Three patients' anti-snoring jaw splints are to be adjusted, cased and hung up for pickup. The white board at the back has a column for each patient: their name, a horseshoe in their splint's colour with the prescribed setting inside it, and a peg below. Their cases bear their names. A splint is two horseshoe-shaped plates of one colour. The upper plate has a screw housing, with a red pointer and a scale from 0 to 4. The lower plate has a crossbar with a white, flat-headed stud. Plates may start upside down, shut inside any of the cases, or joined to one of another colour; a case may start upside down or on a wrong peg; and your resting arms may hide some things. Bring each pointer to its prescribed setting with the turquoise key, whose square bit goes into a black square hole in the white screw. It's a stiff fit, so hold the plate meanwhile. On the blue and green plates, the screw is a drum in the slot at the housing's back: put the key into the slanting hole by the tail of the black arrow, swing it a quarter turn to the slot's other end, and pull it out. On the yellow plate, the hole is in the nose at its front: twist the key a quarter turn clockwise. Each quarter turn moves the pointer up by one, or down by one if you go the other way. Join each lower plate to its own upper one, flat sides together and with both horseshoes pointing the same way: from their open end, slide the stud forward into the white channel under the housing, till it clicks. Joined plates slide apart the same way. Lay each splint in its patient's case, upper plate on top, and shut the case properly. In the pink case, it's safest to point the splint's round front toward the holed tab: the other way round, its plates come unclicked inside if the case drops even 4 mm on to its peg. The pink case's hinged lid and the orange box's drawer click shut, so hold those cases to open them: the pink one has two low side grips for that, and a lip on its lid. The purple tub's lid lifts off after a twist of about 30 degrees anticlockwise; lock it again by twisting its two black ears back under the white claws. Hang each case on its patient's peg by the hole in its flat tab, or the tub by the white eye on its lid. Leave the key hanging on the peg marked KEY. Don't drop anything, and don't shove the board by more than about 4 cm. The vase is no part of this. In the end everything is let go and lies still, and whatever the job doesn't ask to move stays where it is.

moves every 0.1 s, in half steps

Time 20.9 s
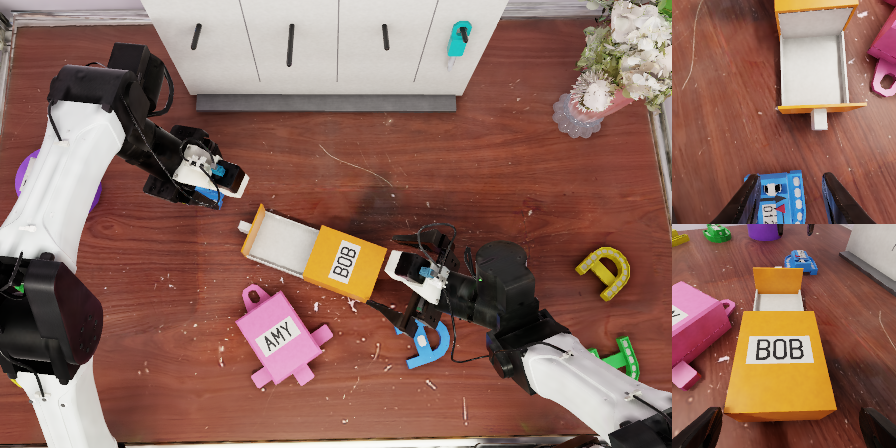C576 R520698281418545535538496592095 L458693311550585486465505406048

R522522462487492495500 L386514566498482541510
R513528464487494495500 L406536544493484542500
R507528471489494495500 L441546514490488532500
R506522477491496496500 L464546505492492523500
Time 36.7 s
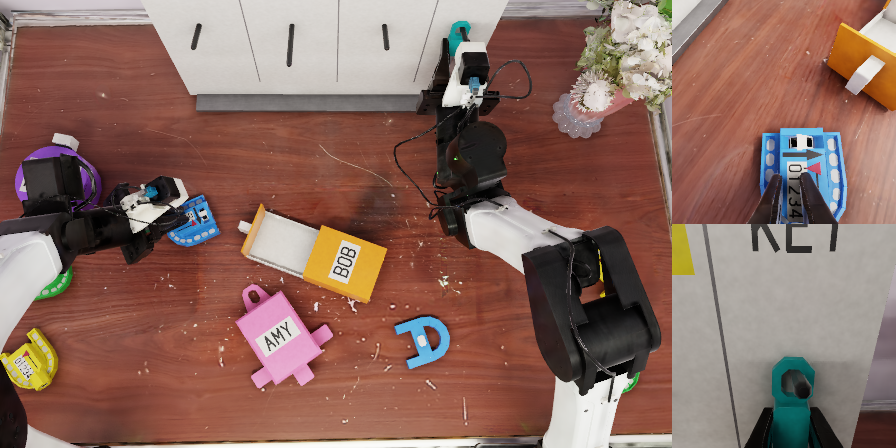C576 R543669357500490599600500500022 L442706304563569536545506411026

L495522488492498506540
L501524471484500500515
L504524468482500499508
L506526462480502499500
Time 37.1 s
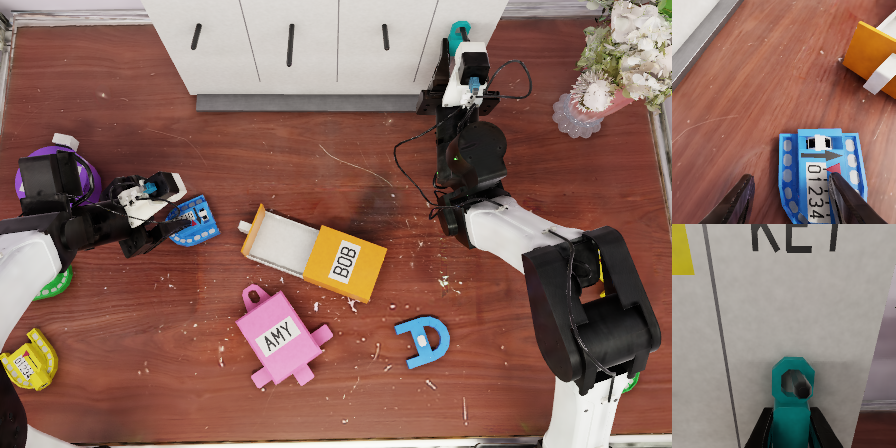C576 R543669357500490599600500500022 L441706306562569539545510411052

L506526462480502497500
L506526462480502497500
L502520459480502497500
L498516458480502497500
L486502451480502499500
L473486444480502497500
L466472440482502497500
L458456446486500498500
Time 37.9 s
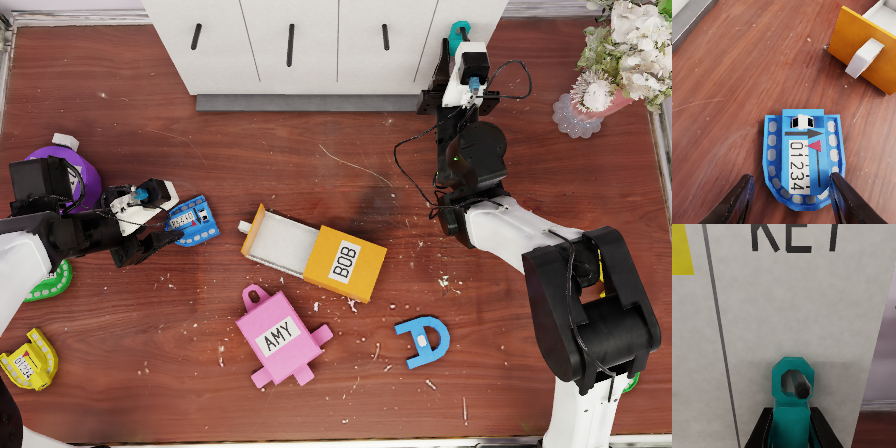C576 R543669357500490599600500500022 L438707300562572532545501411053

L466450462
L479438486507504498500
L490432508517504498500
L495434521519504497500
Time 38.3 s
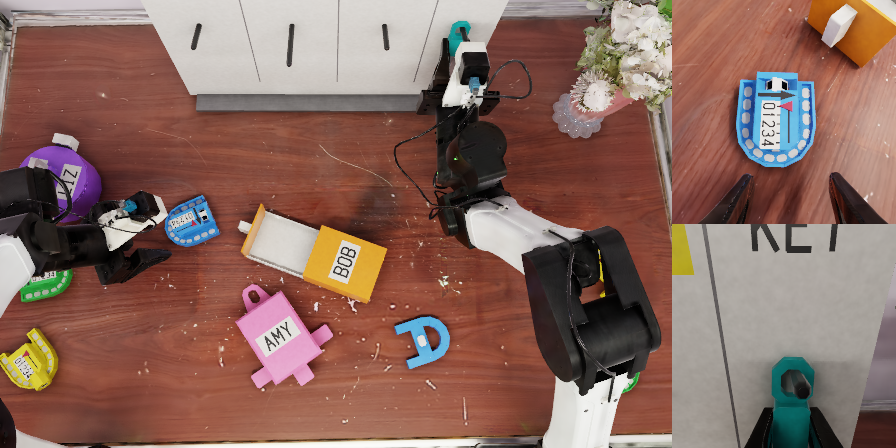C576 R543669357500490599600500500022 L435707294561575525545494411053

L496438526521502497500
L495440528522502495500
L495442528522500495500
L495442528522500495500
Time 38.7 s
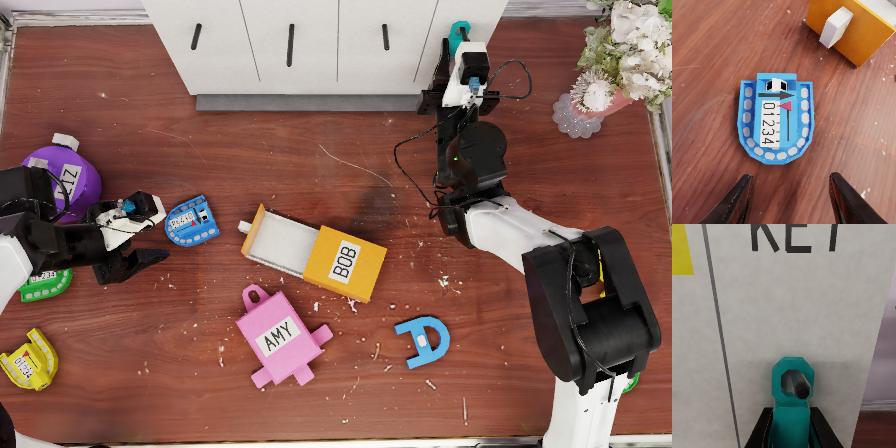C576 R543669357500490599600500500022 L434706294561575525544494411053

L497446526520500495500
L503462519514502493500
L506482508506502493500
L506496500
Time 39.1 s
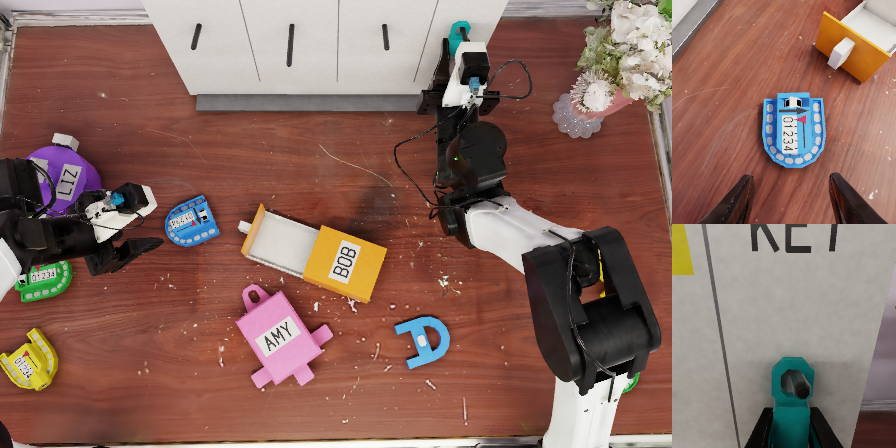C576 R543669357500490599600500500021 L434699297562572532544502410053

L505500497
L502502499
hold
L500504500
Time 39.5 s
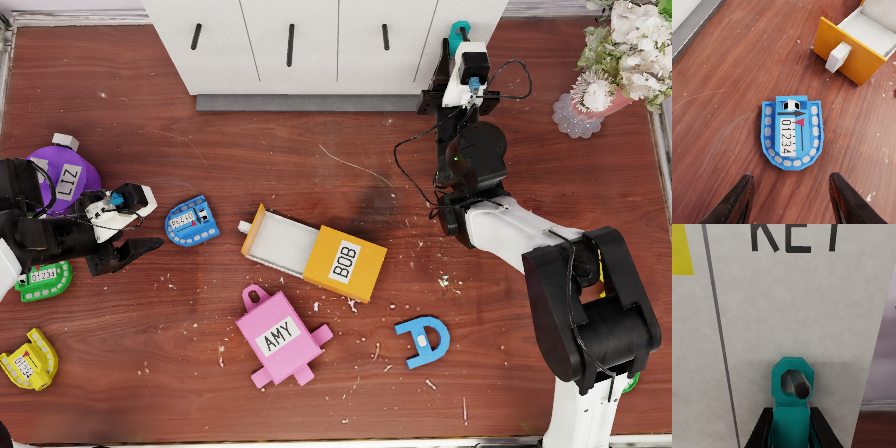C576 R543669357500490599600500500021 L434699297563571532544501410053

L500504498
L500504498
L500504500
L500504500
L500504500
L498504500
hold
L500504500
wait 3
L502506500
L504508501
L510514502
L514522503
L521530507
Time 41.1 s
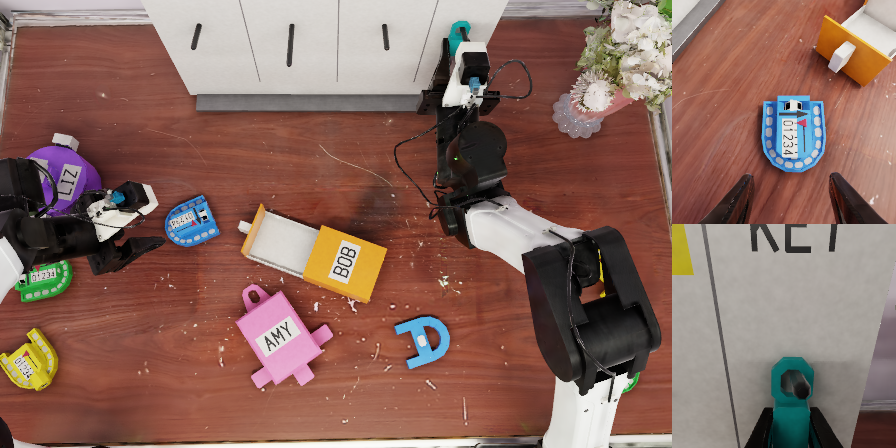C576 R543669357500490599600500500021 L434700298563571532545501411053

L527538507
L521532505
L516530508
L514526510
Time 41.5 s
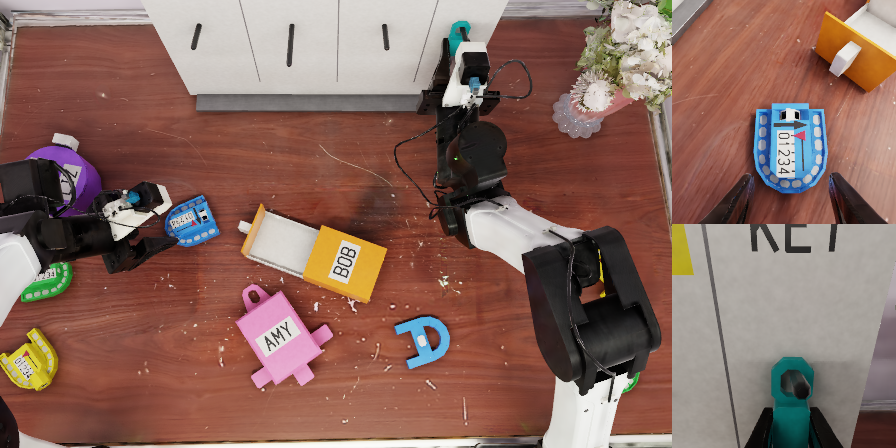C576 R543669357500490599600500500021 L438704299564571531544500410053

L516528508499500504500
L512524503
L510522502
L508520502
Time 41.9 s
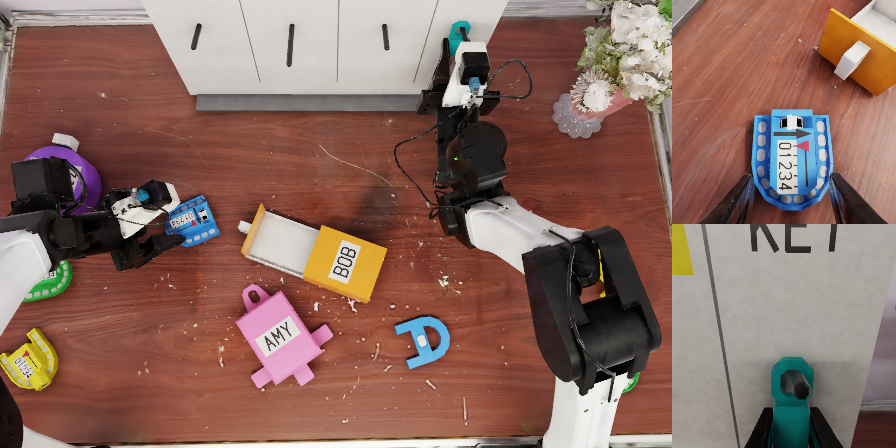C576 R543669357500490599600500500021 L440706300564571531544499410053

L512522503
L508520500
L506520500
L506518500
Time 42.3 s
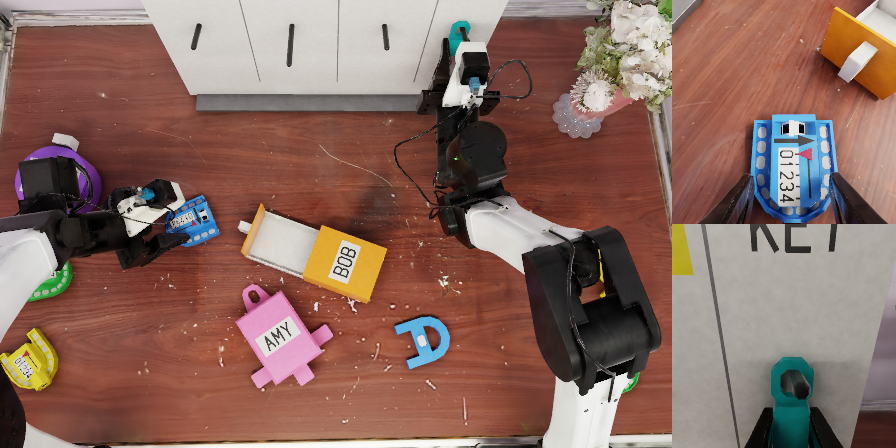C576 R543669357500490599600500500021 L441708301564571531544499410053

L507518498
L505518497
L503514497
L501514496
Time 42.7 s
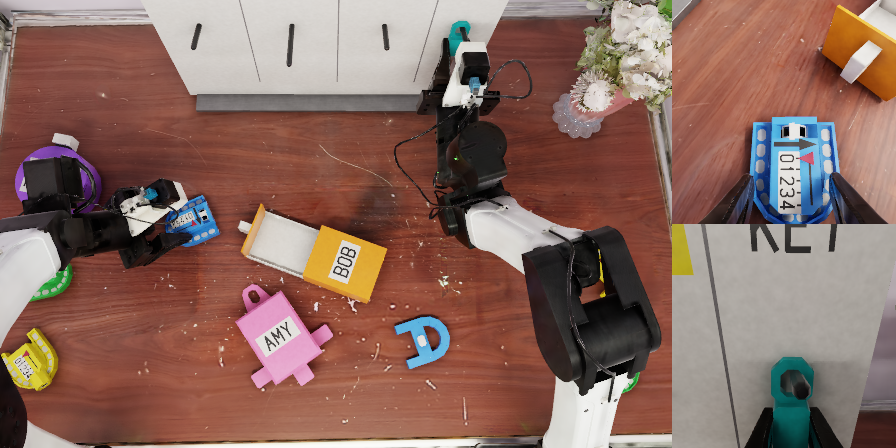C576 R543669357500490599600500500021 L442708301564571531544499410053

L501512496
L501512494
L501510494499500504460
L501506496500500502460
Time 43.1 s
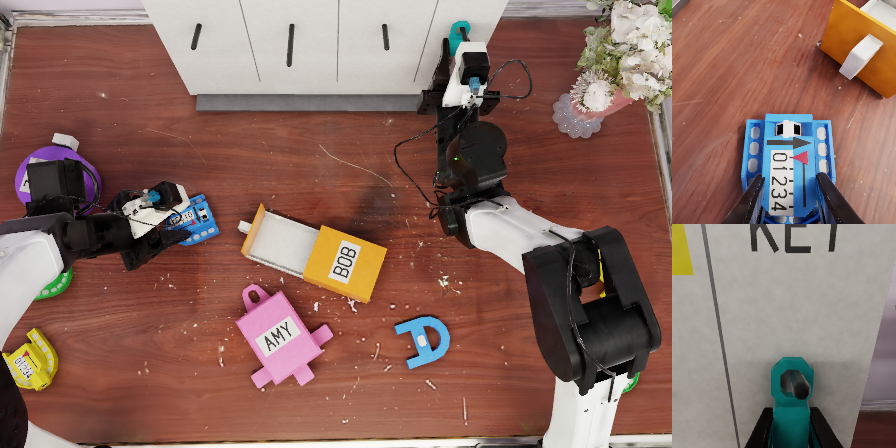C576 R543669357500490599600500500021 L442710301563572530544499410034

L500502500500500502465
L500502500500500502467
L500502500500500502467
L500502500500500502467
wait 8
R498500500 L500494500
R499498498 L500486500
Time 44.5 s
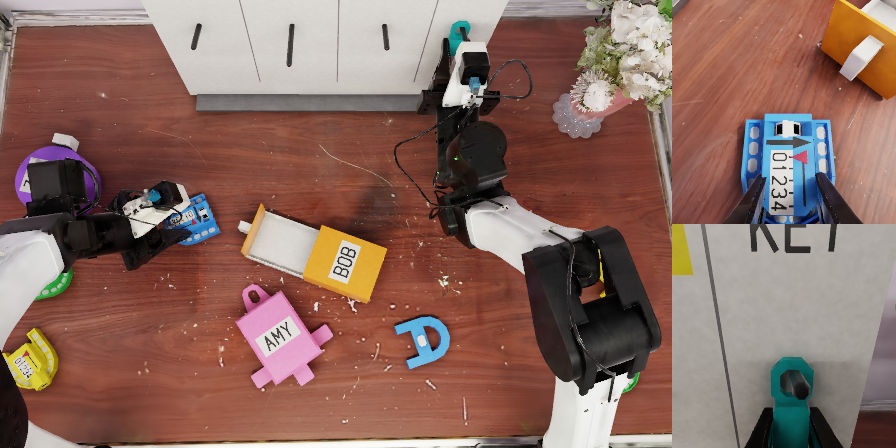C576 R543669357500490599600500500021 L442710301563572530545499410033

R498490483 L500458498
R500482469 L501430496
R499474448 L505396479507506498490
R504464429 L511364464513512489490
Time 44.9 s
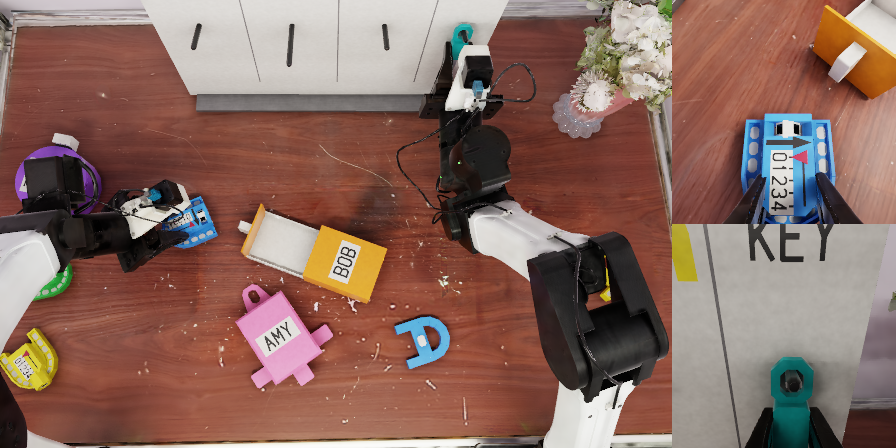C576 R544669356500490600600500500021 L442706299560575528544498410033

R500462428 L526348437519520482490
R496464433 L538348415521528474490
R487468439501492502490 L571374400519534468490
R480466439501484504490 L596402392517538465490
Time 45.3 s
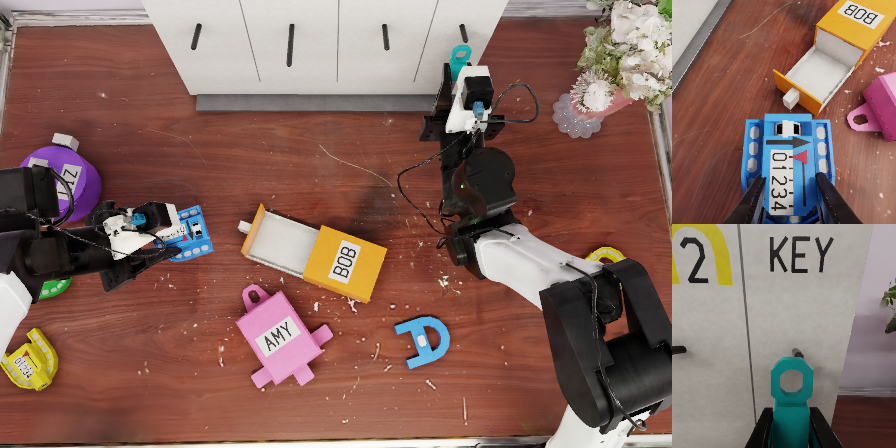C576 R543668346497495600600499503021 L447686288566570529533507406033

R451456415499462512490 L624440393512538462490
R422450391496442517490 L646456399512540460490
R397450370488424522490 L652460421515538458490
R384452363481414524490 L650454445517534459490
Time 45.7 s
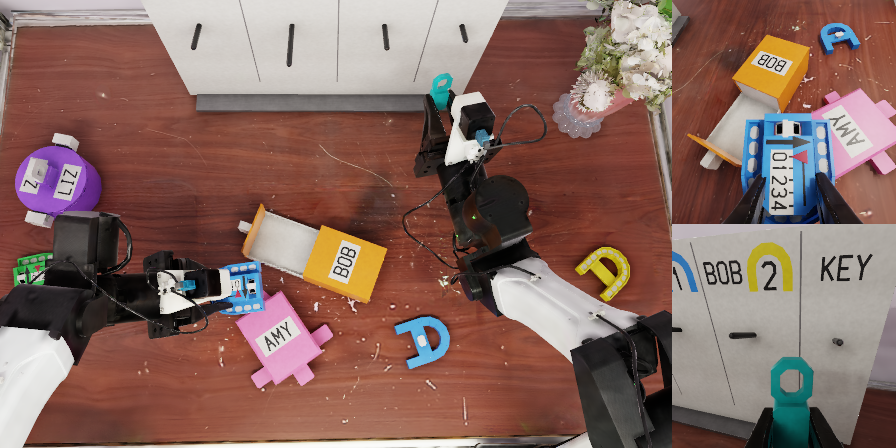C576 R535664334477499597597504523021 L466686272576563515514506401033

R379462358473410526490 L646448486517532457490
R378474353467406525490 L644446516517530457490
R378486347459406523490 L613450533514524462490
R379494343454406519490 L586450536510518468490
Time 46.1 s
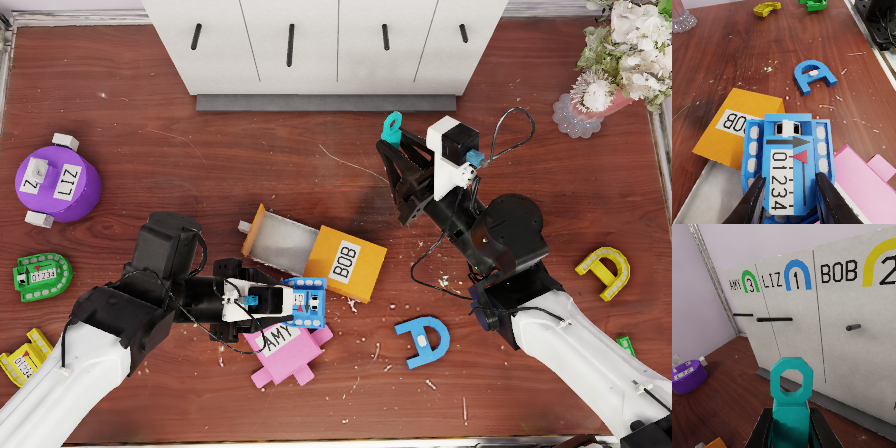C576 R516657313433507574573523564021 L488687269584554503498508400033

R386496341450410518490 L551438534512512470490
R391492344449412516490 L531436524513508474490
R416490367457430514490 L520444511510508478490
R440486388470446513490 L516450504507508481490
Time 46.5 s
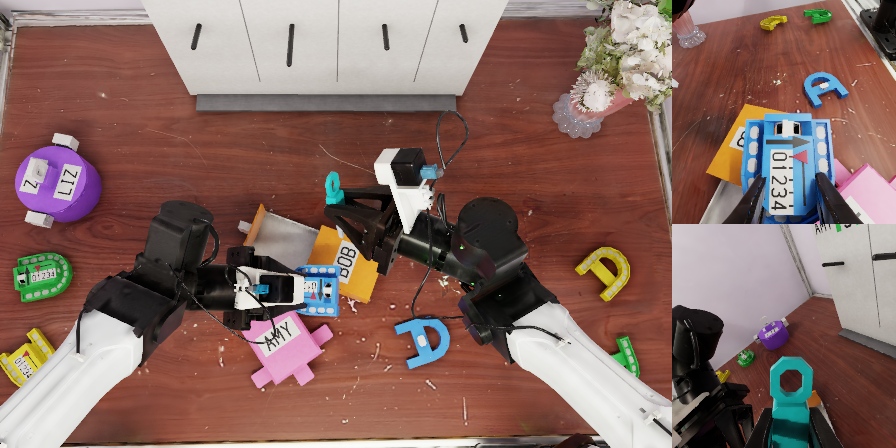C576 R500660294409517538542547578021 L492685272586550504498512401033

R471490418483466510490 L514452503505508481490
R489488446494482509490 L514454502505508481490
R501486465500490506490 L512458501504508483490
R503484474505494505490 L506466500503506486490
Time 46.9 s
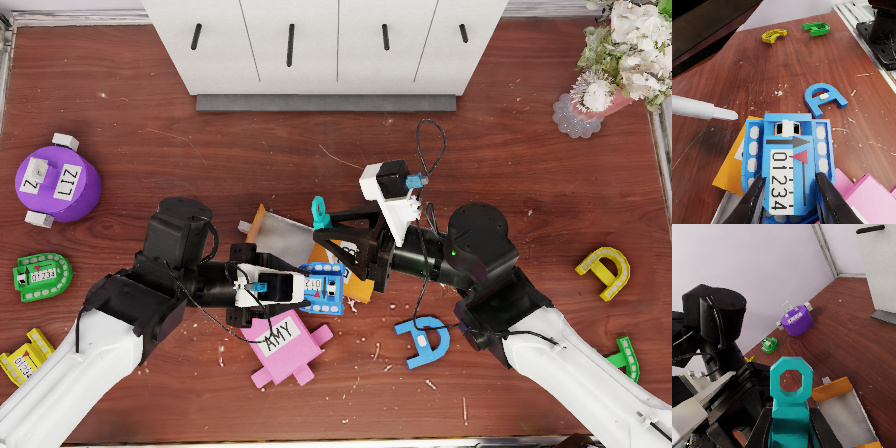C576 R498661288406518528533554578021 L493682272589545503496513401033

R502480478507496506490 L502478499502504492490
R503480480507498504490 L500488498
R503482482507498504490 L499492498
R503482482507498504490 L498496500
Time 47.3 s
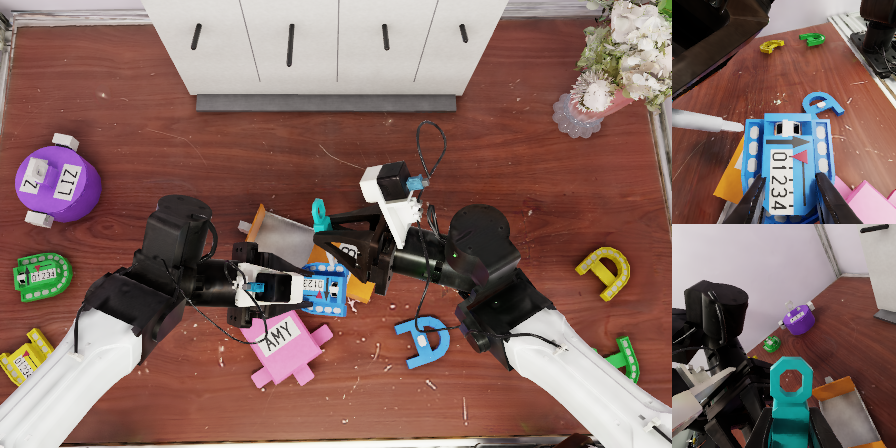C576 R498661287405517527532554578021 L494679272590543501495514401033

R502484486507498504490
R500488492505500503490
R499492496 L498504501
R498494500 L498504501
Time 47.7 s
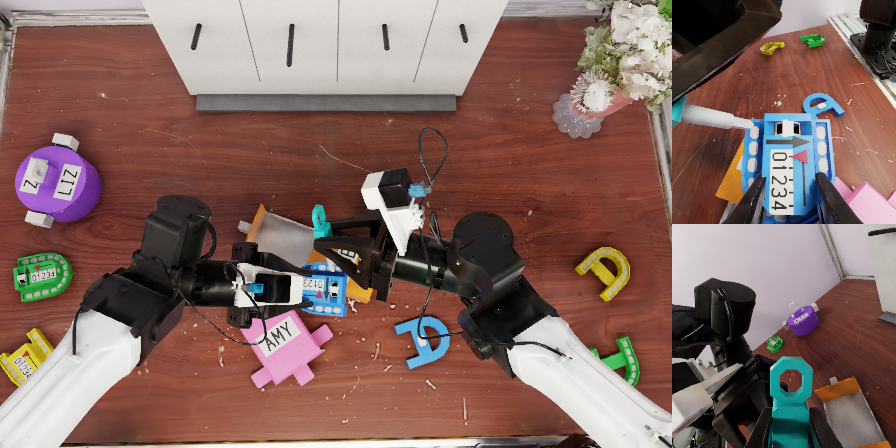C576 R498660285405516526531553579022 L494679272591542501495514401033

R500496502 L498504500
R501496504 L498504501
R501500504
hold
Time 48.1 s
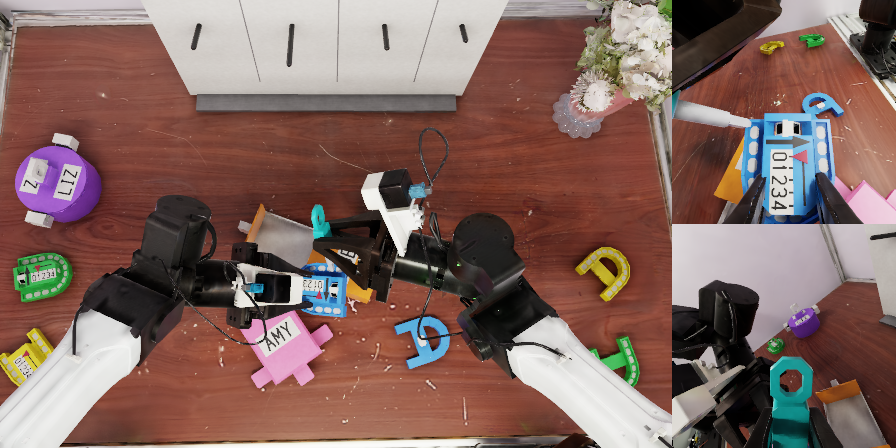C576 R498659285405515526530552580022 L494679272591543501495513401033

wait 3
R500502498
R499504496496500499490
R500508492494500499490
R501510488495500497490
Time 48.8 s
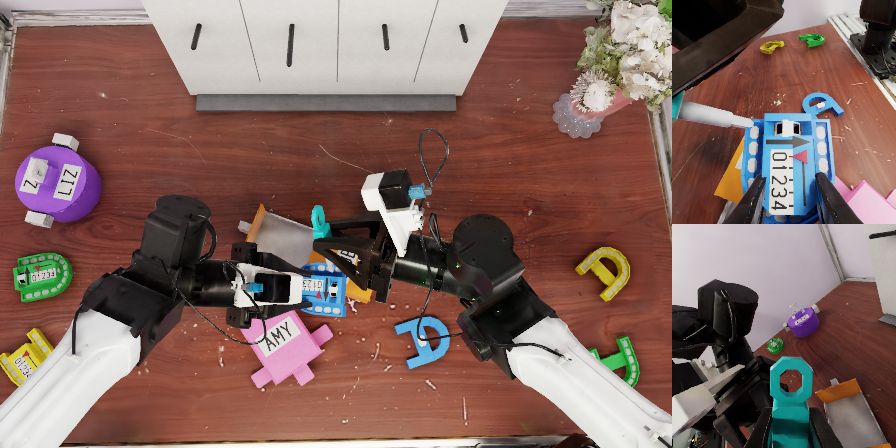C576 R498659285405515527531552580022 L494679272590543501495513401033

R501510488495500497490
R503512488
R503516488
R504518491
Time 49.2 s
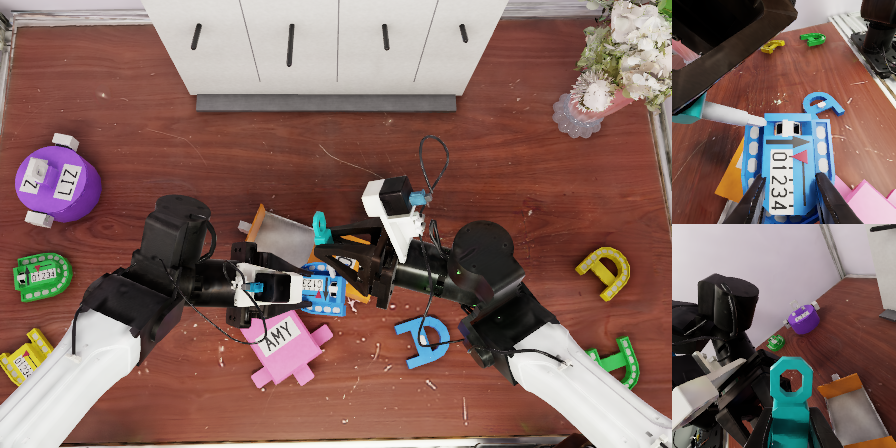C576 R498661283405516527531553579022 L494679272590543501495514401033

R502512492
R501506494
R501502494
R499500496
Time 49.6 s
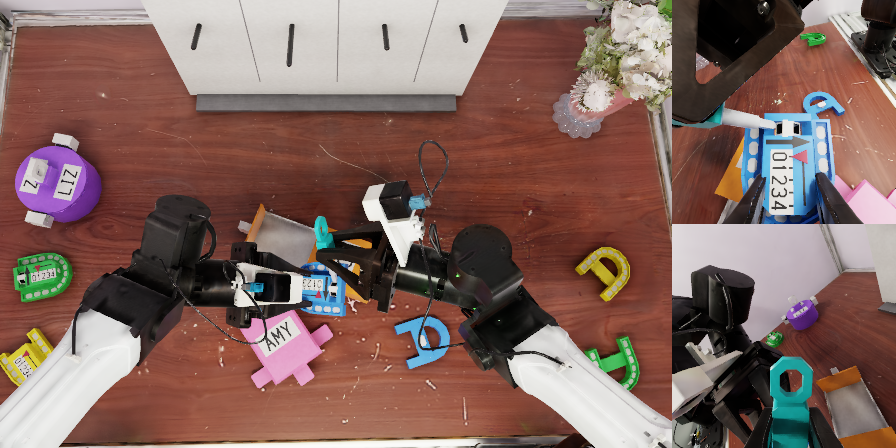C576 R499663283405517527532554578022 L494679272590543501495514401033

R499496498
R499494498
R500496498
R499496498
